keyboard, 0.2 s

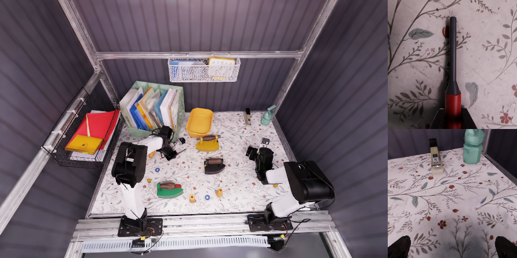R 381 808 505, 23 40 89, 96 3 -26, 87. L -130 869 491, 23 96 16, 57 0 -82, 15. Camera 883, 0 78 63, 100 0 0

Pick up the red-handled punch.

L> d1 w1 x7
